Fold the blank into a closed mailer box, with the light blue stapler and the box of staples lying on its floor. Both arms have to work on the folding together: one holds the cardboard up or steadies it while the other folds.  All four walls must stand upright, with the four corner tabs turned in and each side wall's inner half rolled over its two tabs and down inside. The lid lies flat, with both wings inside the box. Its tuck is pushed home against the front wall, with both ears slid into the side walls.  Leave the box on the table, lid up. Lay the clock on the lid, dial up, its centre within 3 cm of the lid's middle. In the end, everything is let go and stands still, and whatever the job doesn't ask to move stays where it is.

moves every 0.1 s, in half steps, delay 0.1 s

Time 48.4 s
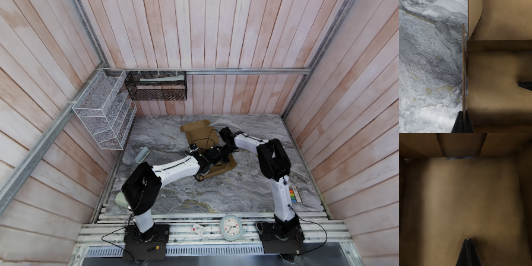C551 R519718369443580483471499596000 L494698355482585550594500533001

R516518494497502488500
R516518494497500488500
R517520492497502488500
R516518494497500488500
R516518494497500488500
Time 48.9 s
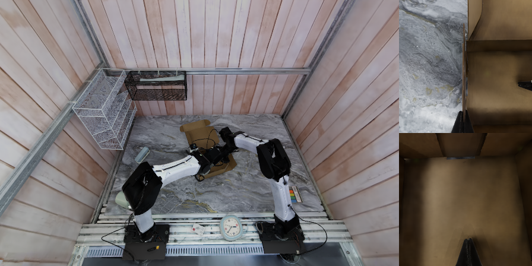C551 R518718369443580483471499596000 L495698355482585550594501533001

R516518494496502489500
R516518494497502488500
R516518494498500488500
R516518494498502488500
R516518494497502488500 L500502500499500502516
R516520494496502489500 L500502500499500502516
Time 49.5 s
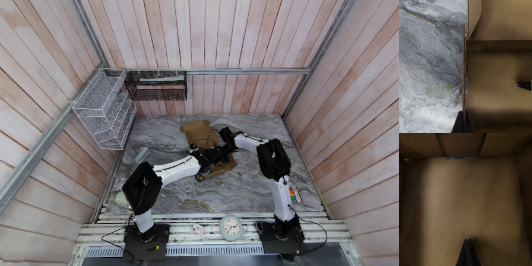C551 R518718369443580483471499596000 L495698355482585550594501534004

R516518494496500489500 L500502500499502502512
R516518494498500488500
R516518494498502488500
R516518494498502490500
R516518494496500489500 L496484498
R516518494497500488500 L496470498
R516518494497502488500 L496448498
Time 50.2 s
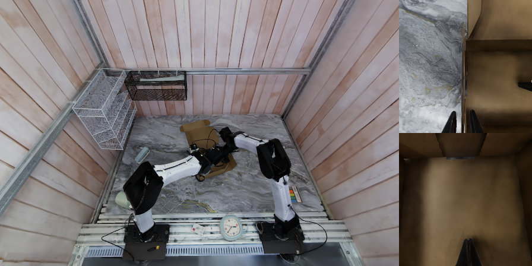C551 R518718369443580483471499596000 L495698355481585550594501534016

R516518494496502489500 L496428498
R516518494498502490500 L489432495
R516518494497500488500 L482440492
R516518494497500488500 L467462486
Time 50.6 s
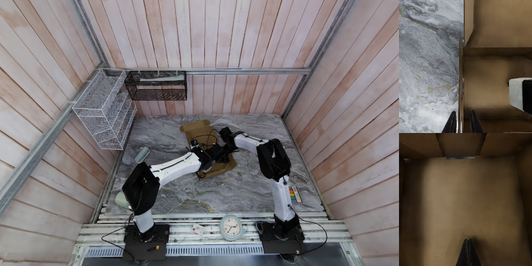C551 R518718369443580483471499596000 L496690355482584551594500534016

R516518494496502489500 L459474484499504502500
R516518494496502489500 L453486482500502500508
R516518494498500488500 L447498482500502500508
R516520494497500488500 L459524489498500499510
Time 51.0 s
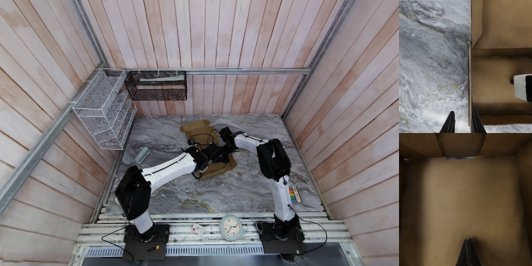C551 R518718369443580483471499596000 L490687353482584551595501532023

R516518494497502488500 L474544495498500499506
R516518494498502490500 L487558499499500497511
R516518494496502489500 L494564499499500497508
R516520494497500488500 L502554505502498496513
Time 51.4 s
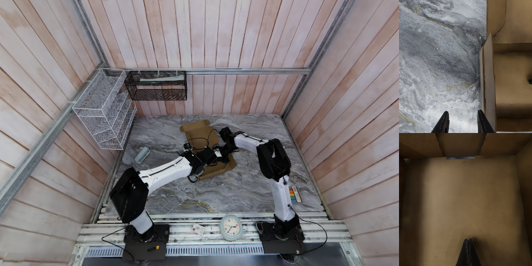C551 R518718369443580483471499596000 L486695351480585550594503533036

R516518494497500488500 L511542509502498494509
R516518494498502490500 L527530514502498496508
R516518494496502489500 L539522517
R516518494497502488500 L549524519
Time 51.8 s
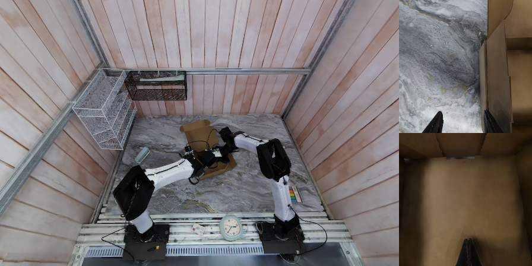C551 R518718369443580483471499596000 L488701352480585549594504533048

R516518494497502488500 L560522523502498494500
R516518494498500488500 L547526518502498494500
R516518494497500488500 L536530513502498494500
R516520494497502488500 L517538505
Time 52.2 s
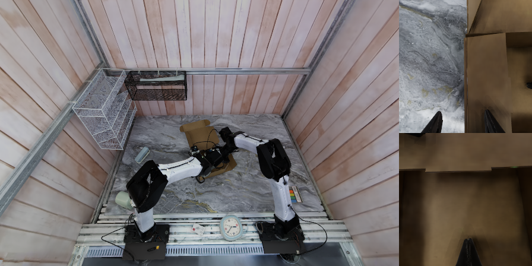C551 R518718369443580483471499596000 L496705355480585549594504533048

R516518494496502489500 L507546503
R516520494496502489500 L500546500
R516518494497502488500 L493546495
R516518494497500488500 L493530495
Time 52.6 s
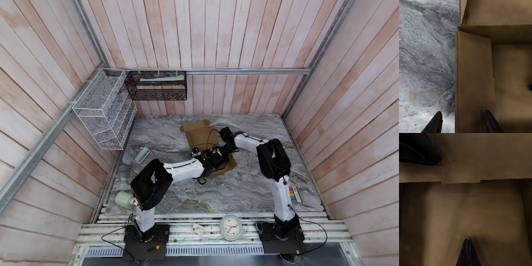C551 R518718369443580483471499596000 L496710355481584550594502533048

R516518494497500488500 L497518497
R516518494498502490500 L496512498
R516518494498502488500 L495512496
R517520492497500488500 L493512495
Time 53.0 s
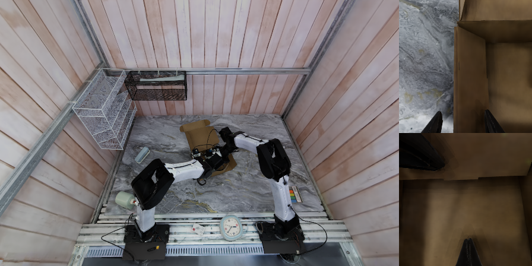C551 R518718369443580483471499596000 L497711356482584551594501533048

R516520494496500489500 L493512495
R516518494498502490500 L493510495
R516518494498502488500 L495508496
R516518494497500488500 L497506497
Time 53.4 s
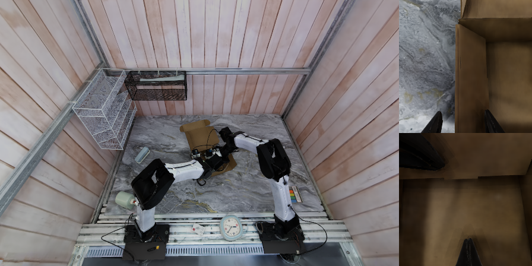C551 R518718369443580483471499596000 L496711355481584550594501533048

R516520494496502489500 L499504497
R516518494496502489500
R516518494497500488500
R516518494497500488500
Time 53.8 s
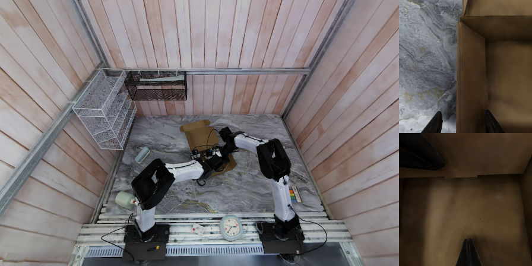C551 R518718369443580483471499596000 L496712355481584550594501533048

R516518494497500488500 L499500497
R516518494498502490500
R516518494498502490500 L496500498500502500487
R516518494497502488500 L496502498500502500487
R516520494497500488500 L497502497498502499474
R516520494497500488500 L501498498501502498481
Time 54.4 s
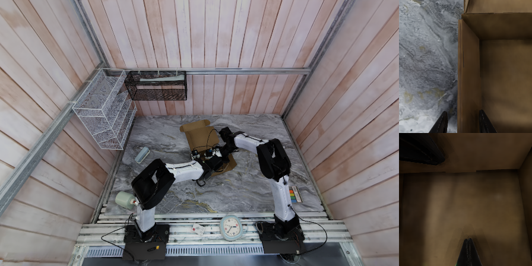C551 R518718369443580483471499596000 L496713355481584550594502533027

R516518494496502489500 L500496500501502498486
R516518494498502490500 L500496500
R516518494498502488500 L502492501
R516518494497500488500 L502492501
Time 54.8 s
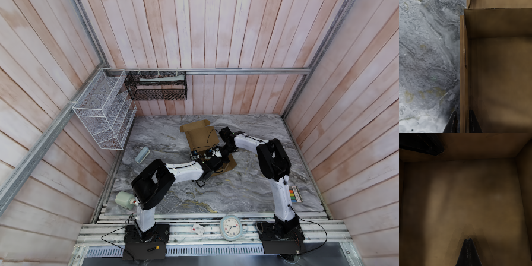C551 R518718369443580483471499596000 L495713354481585550594502533014

R516518494497500488500 L502492501
R516518494496502489500 L502492501
R516518494496502489500 L502492501501500498494
R516518494498500488500 L502492501501500498494
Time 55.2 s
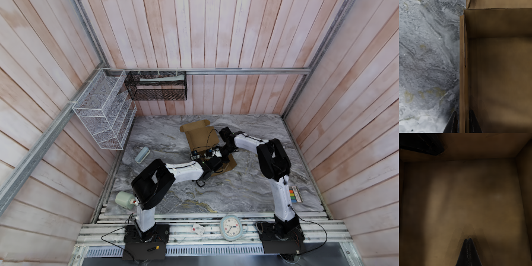C551 R518718369443580483471499596000 L495713354481585550594502533010

R516520494497502488500 L502492501
R516520494497502488500 L501492503
R516518494497502488500 L501492503
R516518494497500488500 L501492503
R516520494496502489500 L501494503
R516518494498502488500 L501494503
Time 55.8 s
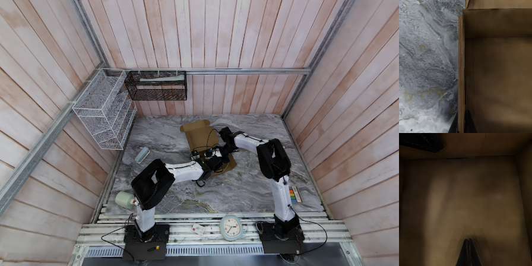C551 R518718369443580483471499596000 L496713354482585550594501533006

R516520494498500488500 L501496503
R516520494498502488500 L501496503
R516520494498502488500 L501496503
R516520494498500488500 L501496503
R516520494498502488500 L501498503
R516520494498502488500 L501498503
R516520494498502488500
R516520494498500488500
R516520494498502488500 L501498503
R516520494498502488500
R516520494497502488500
R516520494498502488500
R516520494498500490500
R516520494498500488500
R516520494498502488500
R518504494498502490500
R519490495498502490500
R520472498493504491500
R522454499491508490500
R523444503485518494500
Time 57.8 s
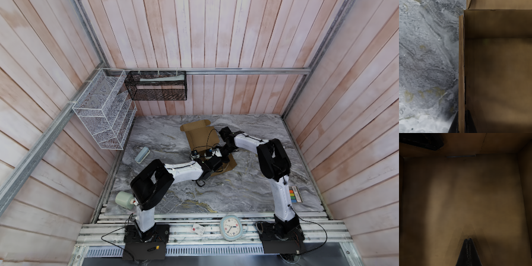C551 R520718369446582482471502596000 L496712355482585550594500533006

R518436510481526498500 L498504499
R518420519473542502500 L496506498
R520404528467554505500 L496506498
R525392533461564509500 L498506499
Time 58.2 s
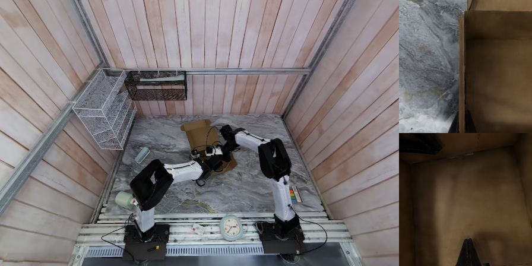C551 R522713370446582480487514598000 L496712355483584551594500533006

R526384531458568512500 L498506499
R522388529458564512500 L498506499
R519394528460560511500 L498506499
R514404532465556511500 L498506499
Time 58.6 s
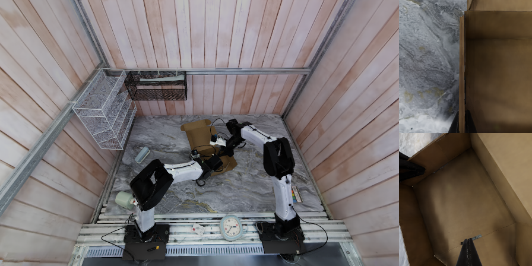C551 R527704375439577483517534592000 L496712355483584551594500533006

R515418537465554511500 L498506499
R517436551462558512500 L498506499
R519450567458564512500 L498506499
R523470577451570512500 L498506499
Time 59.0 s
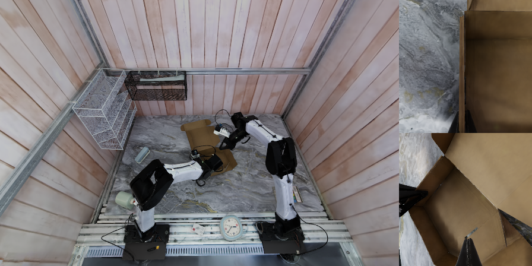C551 R529696383433573489540548578000 L496712355483585551594500533006

R524480580447572512500 L498504499
R523476577451570512500
R522470575456566512500
R518466569465556511500
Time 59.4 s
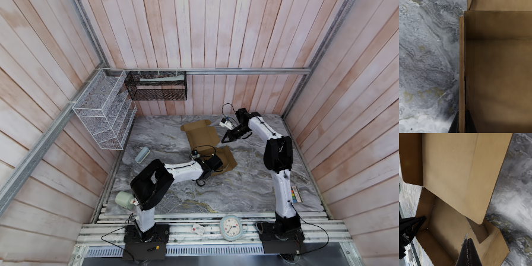C551 R533698395429571496561564547000 L496712355482585550594500533006

R514466565473548512500
R508478551478538517500
R506488542481530518500
R499506539488524523500
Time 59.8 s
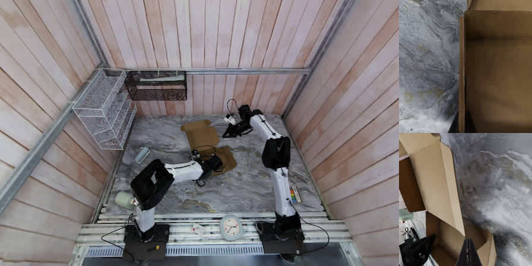C551 R535698402427568501566571524000 L496712355482585550594501533006

R493516543496518529500
R487536540503516534500
R483550539504514537500
R482548538507512534500
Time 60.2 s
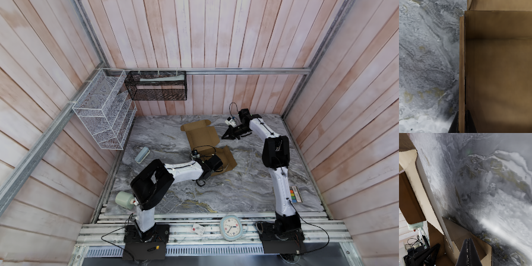C551 R533709404420561503560579512000 L496712355482585550594501533006

R479530543513510530500
R476502542518508523500
R472484536520508519500
R459472524518504514500
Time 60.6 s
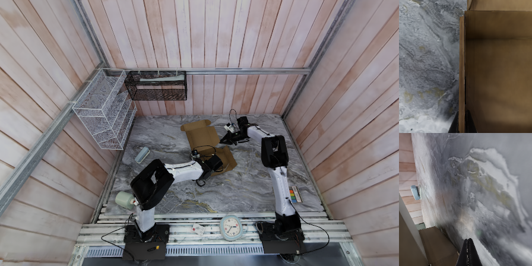C551 R531717407416554508554584509000 L496712355482585550594501533006

R449466513517502512500
R449452507518498510500
R458450502515496506500
R484434502514498504500
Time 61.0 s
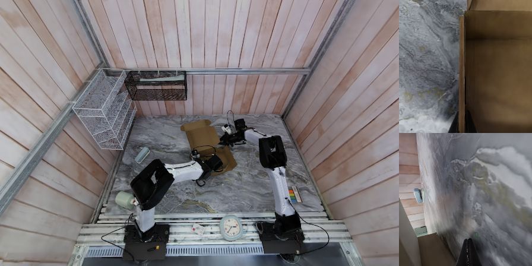C551 R525719405414550509551586510000 L496712355482585550594501533006

R503418508516500503500
R512404507517500501500
R513390510520502500500
R512392512523502492500
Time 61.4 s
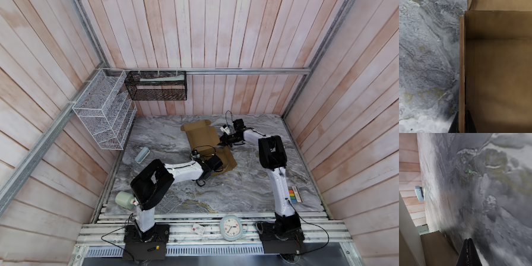C551 R524715404414551508551585509000 L496712355482585550594501533006

R512402512524502484500
R509412508527500468500
R503414503530500456500
R489406500535498450500
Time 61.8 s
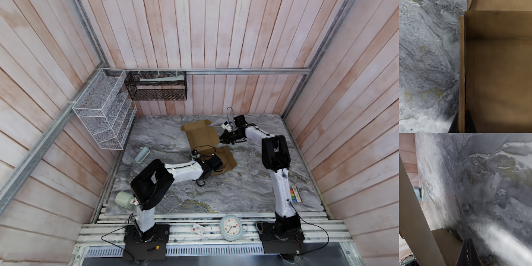C551 R526711403422561511562577512000 L496712355482585550594501533006

R480398496537496449500
R478408499535496454500
R481422503531498459500
R489436504523500471500
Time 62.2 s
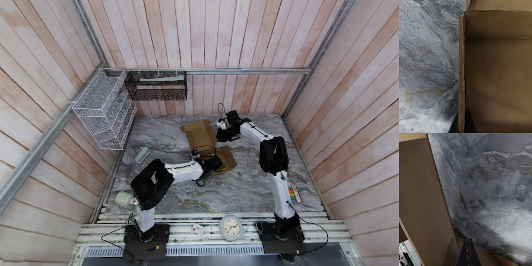C551 R520704400438577515578559522000 L496712355482585550594501533006

R491440505519502480500
R494438508517502490500
R489436510516500498500
R490434513516500503500
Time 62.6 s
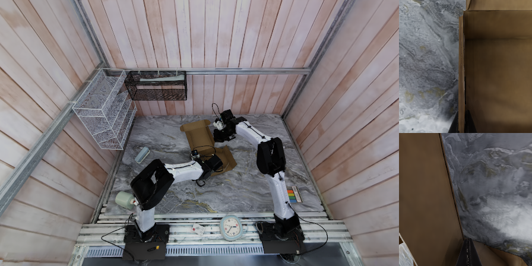C551 R519704399446583516583550523000 L496712355482585550594501533006

R490434513515498506500
R490438513515498506500
R490436513515498506500
R489438515517498507500
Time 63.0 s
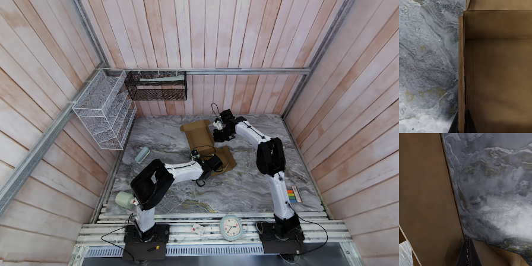C551 R519704399446583516584550523000 L496712355481585550594501533006

R489438515517498507500
R490442513515498506500
R491446511515498506500
R494458508511500505500
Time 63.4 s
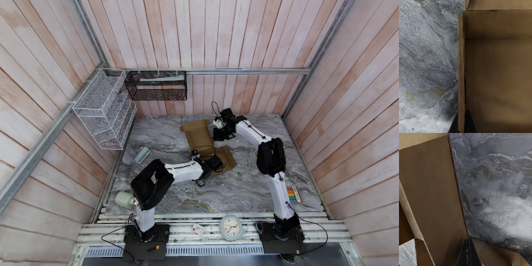C551 R518699400445581519583550525000 L496712355481585550594501533006

R498480504506500502500
R500502504
R503516503
R504518502
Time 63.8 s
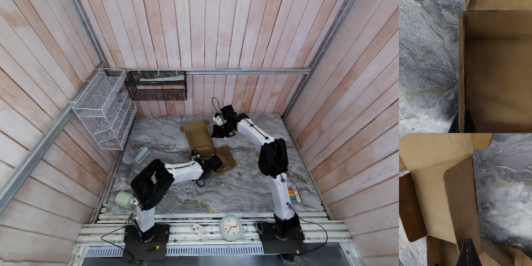C551 R517694401444580522582551527000 L496712355481585550594501533006

R502518501
R502518501
R502518501
R502518501
R502518501
R502518501
R503516499
R503510499
hold
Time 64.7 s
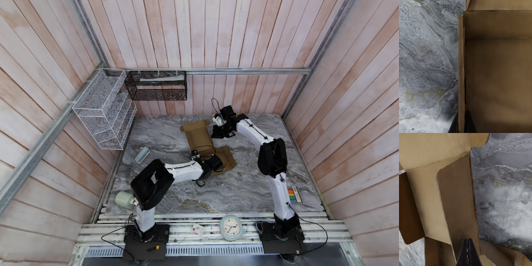C551 R517696401444580521582551527000 L496712355481585550594501533006

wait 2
R514508502500498496500
R529512504499496491500
R542512503500496485500
R555508504499496482500
R555510500502498481500
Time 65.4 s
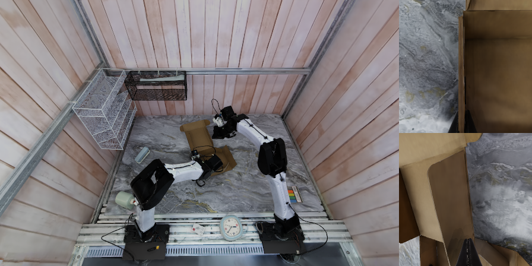C551 R521698401447582520583547529000 L496712355481585550594501533006

R545514491504496480500
R538534473501496478500
R536540461499496476500
R531538468501496477500
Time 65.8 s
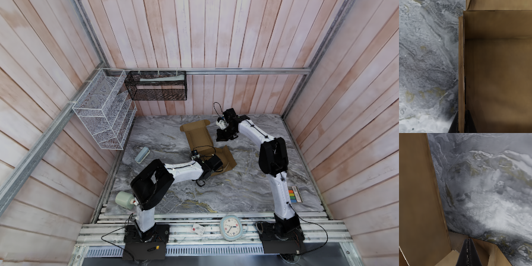C551 R528708397455588515588540528000 L496712355481585550594501533006

R523528482504496480500
R508504497511496485500
R499494502511496490500
R497488492509498493500
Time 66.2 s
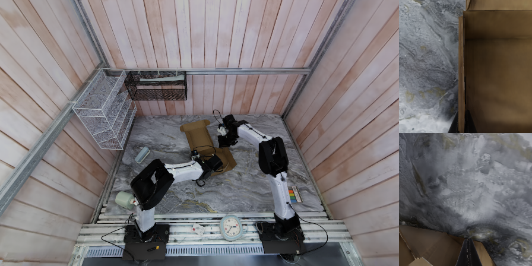C551 R530714395463592514590532528000 L496712355481585550594501533006

R500486480506500496500
R503484462
R499468456507502499500
R486454457510502502500
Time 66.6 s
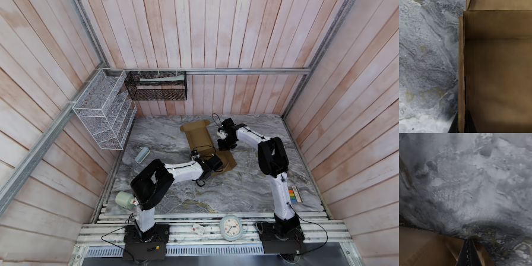C551 R532718390465593513591530529000 L496712355481585550594501533006

R475458457510502502500
R469464467508502501500
R469470476506502501500
R478472486506502502500
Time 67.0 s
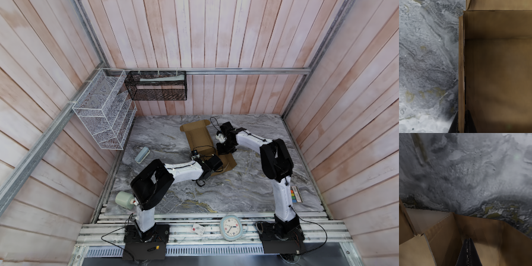C551 R527717383465593513590530531000 L496712355481585550594501533006

R487472490
R496472494
R497468497
R496464498506502501500
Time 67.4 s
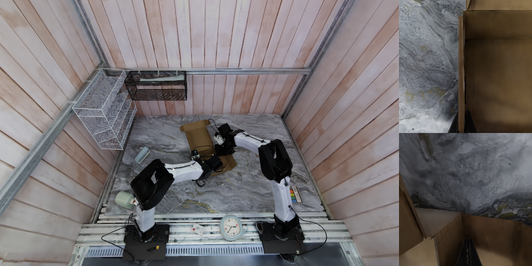C551 R526718382465593513590530530000 L496712355481585550594501533006

R496464498
R506458496
R513450495506500502500
R518440493
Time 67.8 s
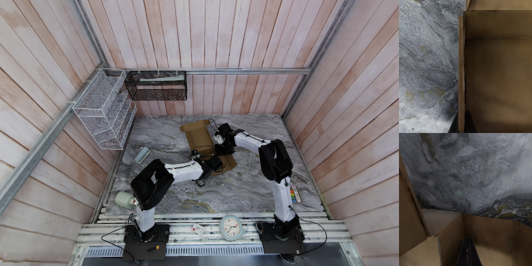C551 R526716382464592515590530531000 L496712355481585550594501533006

R522440490504502502500
R520436483
R524430480502502501500
R527436477502502501500
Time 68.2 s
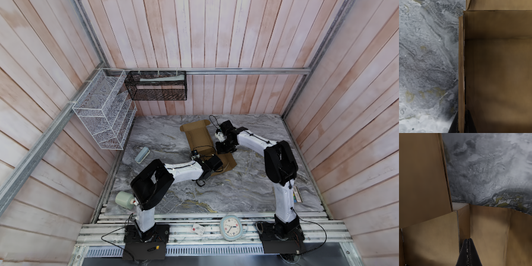C551 R527708381463591517590531531000 L496712355481585550594501533006

R526446474504504502500
R534466456504504502500
R539480440504504502500
R547484422506504502500
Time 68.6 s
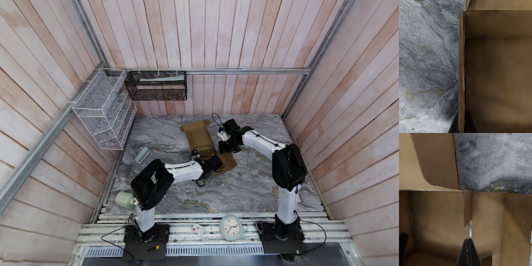C551 R531703374463591518590531531000 L496712355481585550594501533006

R546480418511506505500
R543478425513506506500
R537478435513506506500
R526484459513504506500
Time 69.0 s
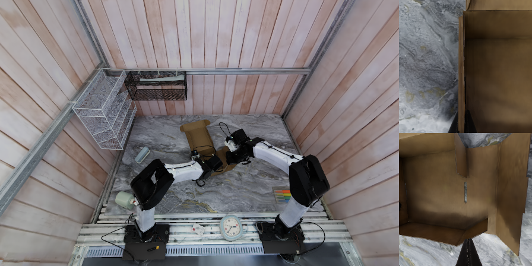C551 R539701359462590520590531531000 L496712355481585550594501533006

R522494470511504505500
R514516488507504503500
R509536499506504502500
R503550512506504502500
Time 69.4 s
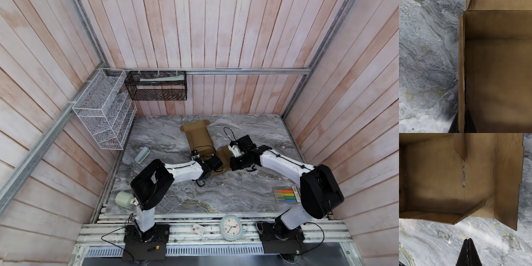C551 R541703354460589523589532532000 L496712355481585550594501533006

R500560520506504502500
R497554527506504502500
R494542530504506500500
R486520538504506500500
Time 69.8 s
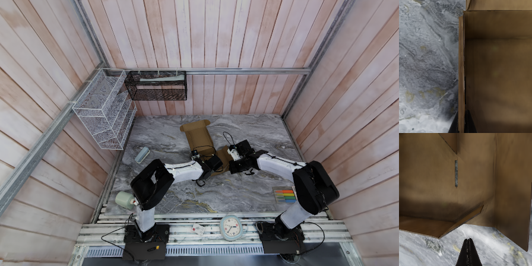C551 R541712355460589524589532532000 L496712355481585550594501533006

R478510541504508500500
R466502540503506499500
R456494536504506502500
R457492523
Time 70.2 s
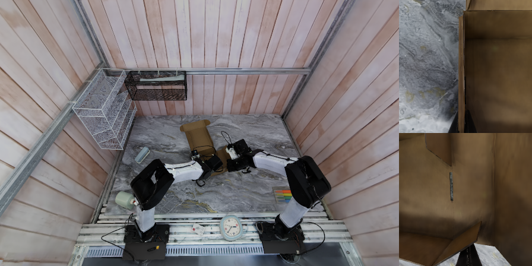C551 R537714360461589525590531530000 L496712355481585550594501533006

R467494512504502502500
R481496509
R490496509
R493496510
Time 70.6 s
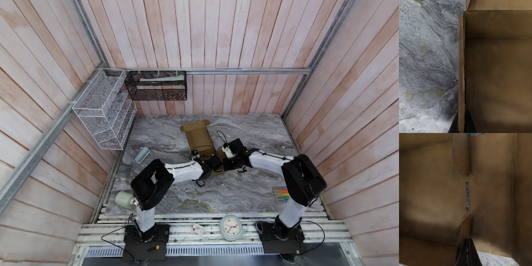C551 R533713360460588526590532531000 L496712355481585550594501533006

R495498511
R493496510
R495496511
R494498508
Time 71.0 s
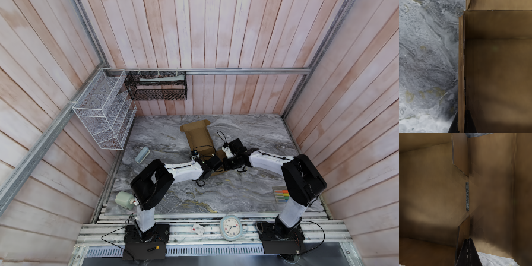C551 R533713361460588526590532530000 L496712355481585550594501533006

R498500506
R499502502
hold
hold
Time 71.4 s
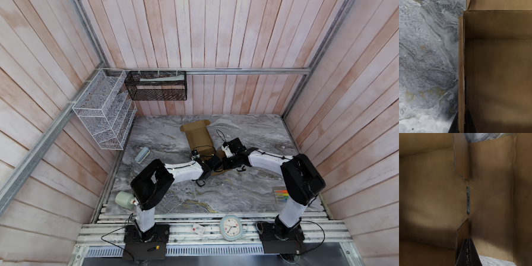C551 R533713361460588527590532530000 L496712355481585550594501533006

hold
R507492503501498498500
R517486505503498497500
R519472506502498490514
R523462503503498484505
R523452508503496477506
R528450510503498473500
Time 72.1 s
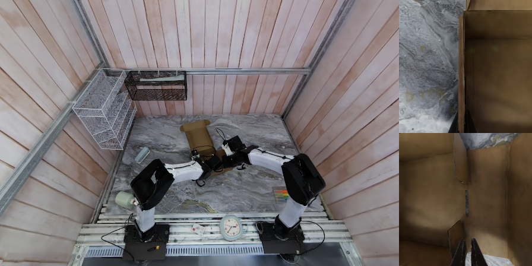C551 R534709364464589528591527530003 L496712355481585550594501533006

R536460513503496473513
R540470517502496470510
R548488529501496468515
R554500543500496465510
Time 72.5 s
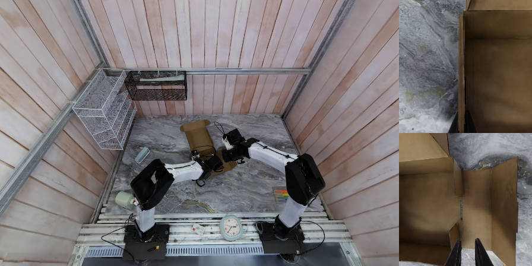C551 R536701369474591532593516532020 L496712355481585550594501533006

R550510545498498469517
R552512542497498471512
R542518529499500478514
R533528519498498484508
